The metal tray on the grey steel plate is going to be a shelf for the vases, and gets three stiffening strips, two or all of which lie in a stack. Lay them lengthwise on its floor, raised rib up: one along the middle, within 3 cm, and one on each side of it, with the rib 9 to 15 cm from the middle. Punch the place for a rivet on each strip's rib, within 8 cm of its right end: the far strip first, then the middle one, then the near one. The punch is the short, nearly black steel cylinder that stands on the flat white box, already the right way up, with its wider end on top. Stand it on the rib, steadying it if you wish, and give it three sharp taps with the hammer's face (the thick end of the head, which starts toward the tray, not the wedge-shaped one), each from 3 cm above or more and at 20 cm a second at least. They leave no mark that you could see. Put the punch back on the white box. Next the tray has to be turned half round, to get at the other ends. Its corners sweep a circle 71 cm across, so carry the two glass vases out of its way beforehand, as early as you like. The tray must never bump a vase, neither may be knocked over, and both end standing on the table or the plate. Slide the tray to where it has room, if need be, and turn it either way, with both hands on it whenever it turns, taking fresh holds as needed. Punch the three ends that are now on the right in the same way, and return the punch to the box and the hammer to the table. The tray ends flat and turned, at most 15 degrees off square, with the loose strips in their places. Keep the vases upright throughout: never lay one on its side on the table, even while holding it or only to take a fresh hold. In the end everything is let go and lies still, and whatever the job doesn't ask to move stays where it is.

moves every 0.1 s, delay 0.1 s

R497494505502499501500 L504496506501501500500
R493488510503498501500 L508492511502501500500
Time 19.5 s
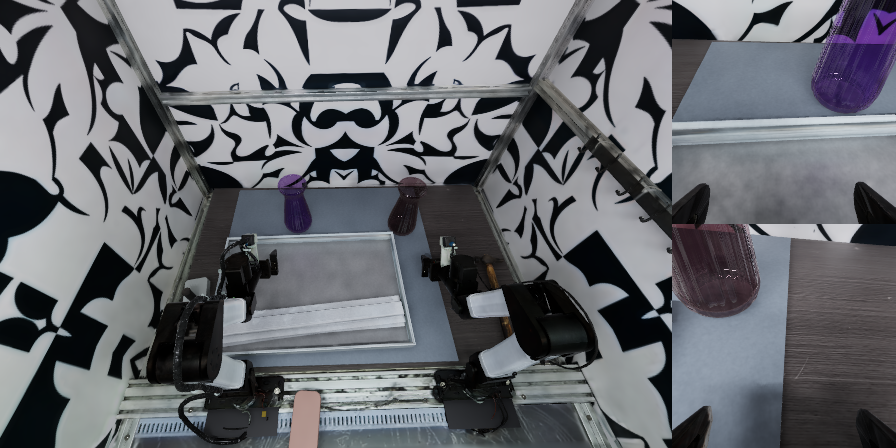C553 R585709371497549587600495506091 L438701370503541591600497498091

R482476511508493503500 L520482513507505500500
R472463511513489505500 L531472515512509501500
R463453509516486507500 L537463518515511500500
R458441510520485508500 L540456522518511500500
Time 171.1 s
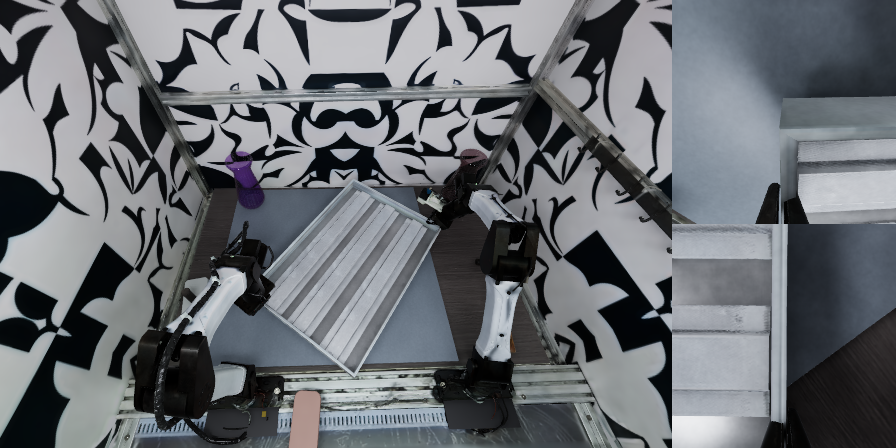C553 R584710408460588527556501583002 L445705326497600505557498582002

R489491511505494508498 L509514483494494498498
R491495509506495509498 L506519488494496498498
R492500507506497509498 L504523492494497498498
R492502508506497509498 L503525493495498498498
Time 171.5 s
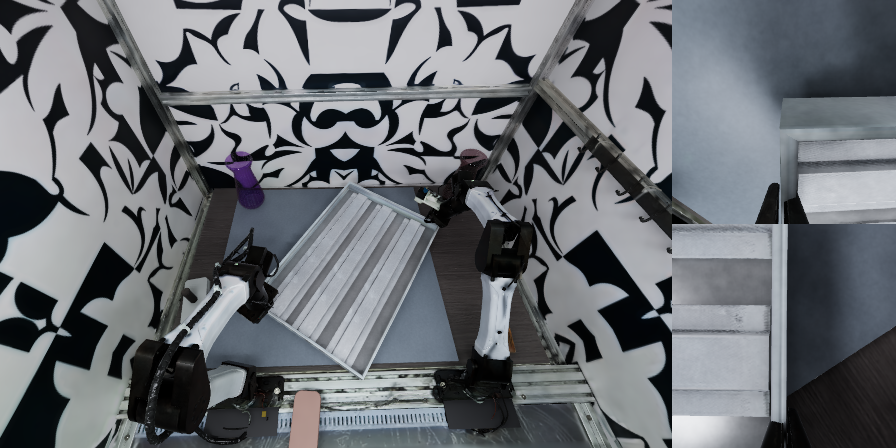C553 R583712410460588524553501585002 L447707321498600503553498585002

R492502508507497510498 L503523495495498499498
R492502508507498510498 L502522495495498499498
R493499507506498510498 L502518496495498499498
R493499507506498510498 L502517496495498499498
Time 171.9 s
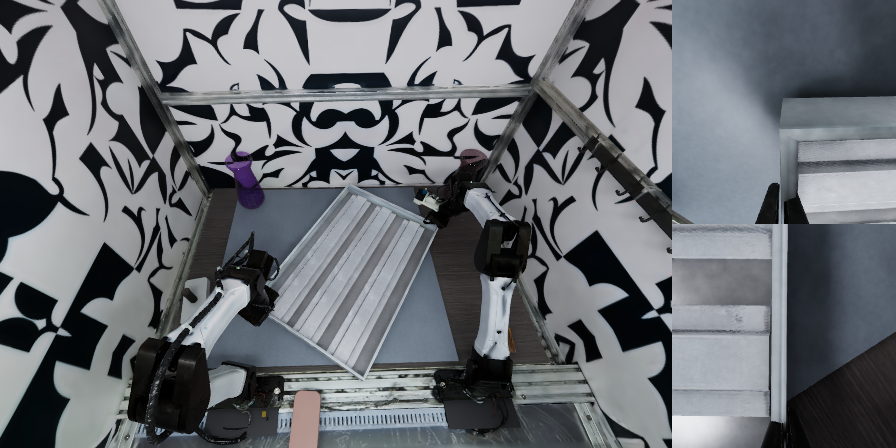C553 R583713410460589524552501585002 L447710321499600504553498585002

R493499507506498510498 L502515496494499499498
R493499507506498510498 L502514497494499499498
R493499507506498510498 L502514496494499500498
R493499507506498510498 L502514496495499500498
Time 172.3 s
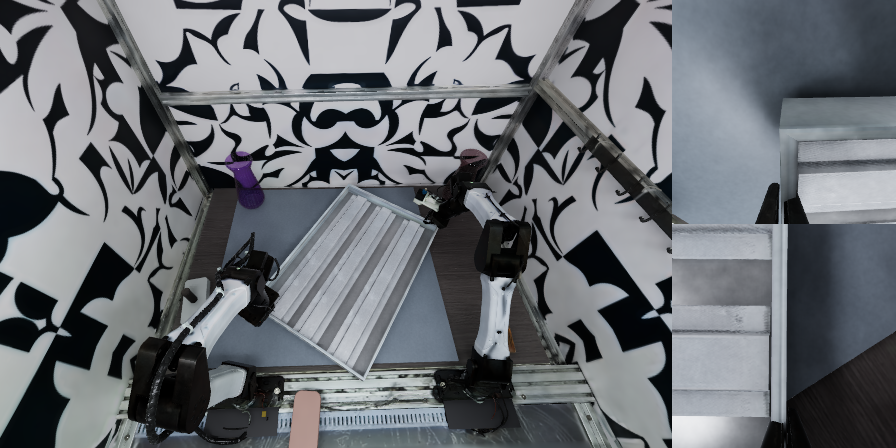C553 R583713410460588524552500585002 L447710321499600503553498585002

R493498506505498510499 L501512496496499499498
R493498506505498508499 L501508497497499499499
R493498505504498507498 L501504497
R493498504503498506499 L500502496
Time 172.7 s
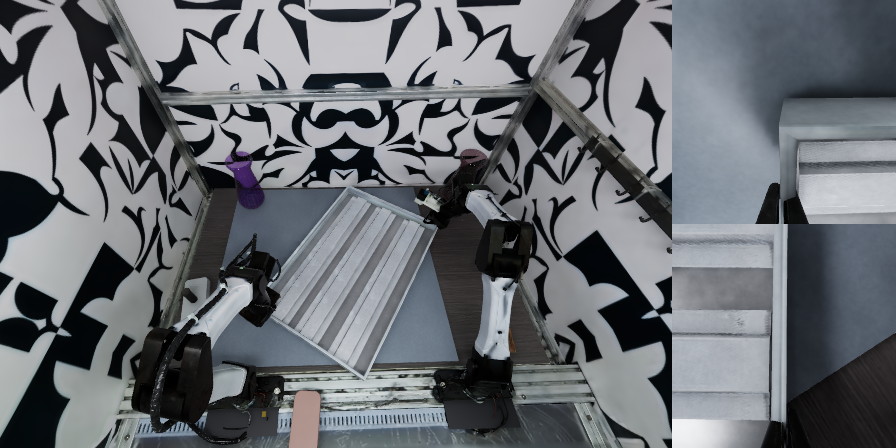C553 R583714411456586526552500586002 L448713321499600501552499585002

R493498504502499505498 L500502496
R493498503502499504499 L500502496
R494498503502499503498 L500502497
R494498503501499503498 L499502497
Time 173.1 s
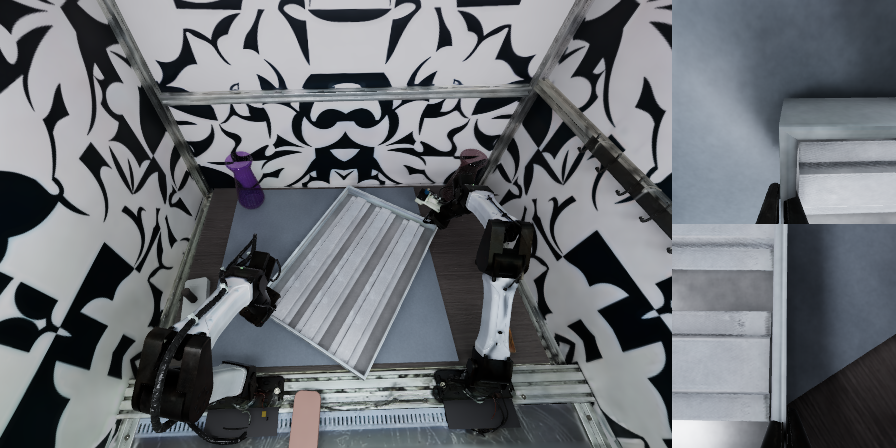C553 R583714411455585527552500586002 L448713321499600501552499585002

R494498502 L499502497
R494498502 L499502497
R495498502 L499502497
R495498502 L499502497
R495498502 L499502497
R495498502 L499502498
R495498502 L499502498
R496498501 L499502497
R497498500 L500502497
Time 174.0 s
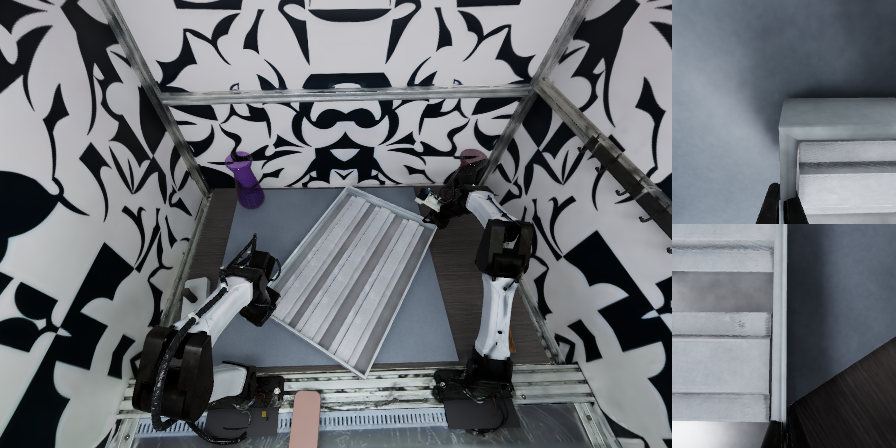C553 R582714412453584528551500586002 L448713321499600501552500585002

R498498500 L499502497
R498498500 L499502497
R499498500 L500502497
R499498499 L500501497
L500502497
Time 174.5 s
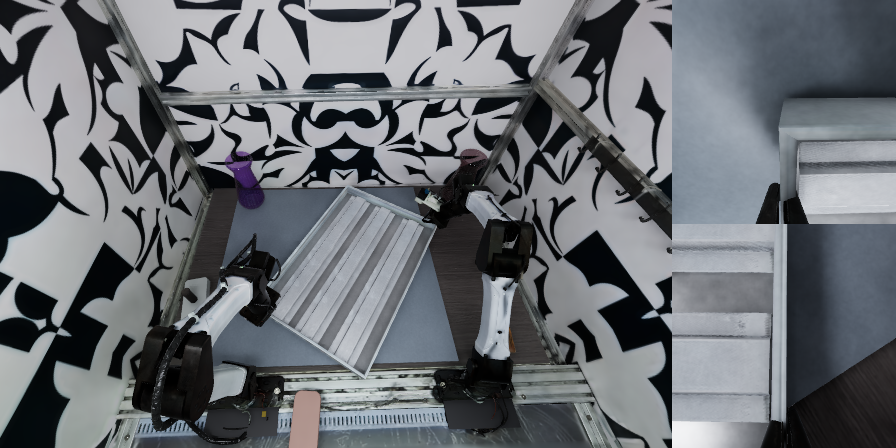C553 R582714412453584528551500586002 L448713321499600501552500586002

R500498499 L500502497
L500502497
L500502497
L500502497
L500501497
R499499499500500500540 L500501498499500500540
R500499499500500500540 L500501498499500500540
R501501496498500500527 L500500499500500500528
R502506489495501499500 L500496503
R502507488494501498500 L500496503
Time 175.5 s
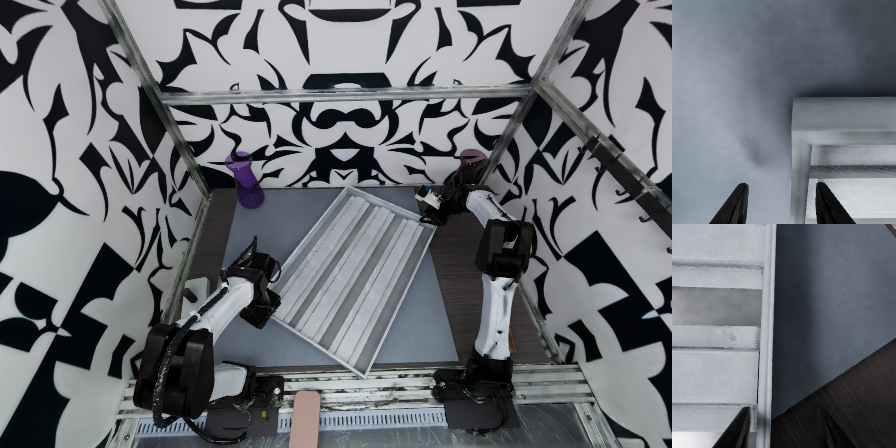C553 R582712415451581532550496586042 L448715320499600498552502585042

R501507488494501498500 L500496503
R502506489494501498500 L500496503
R503506491496501498500 L500496503
R503496494497501498500 L500490502
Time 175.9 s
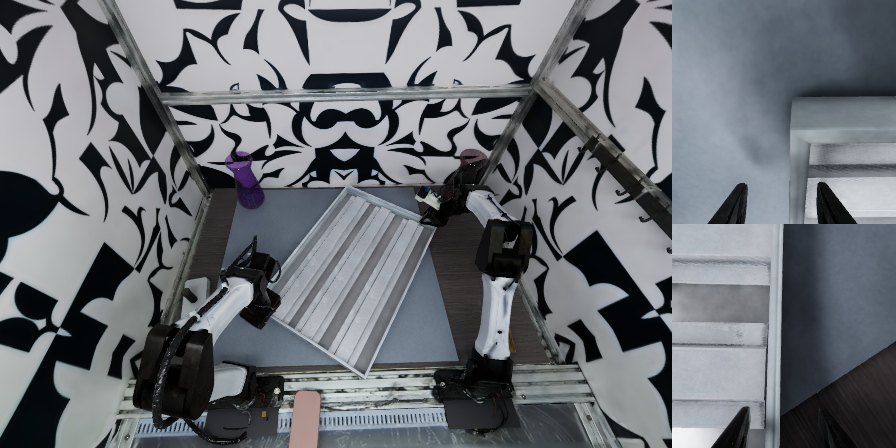C553 R581712413451582529551499586043 L448714320500600499552501585043

R503485497 L500483502
R502465500500502499531 L500467501500500500531
R502447504502503499531 L500454499499500501531
R500449500503512499516 L501458503498513501516
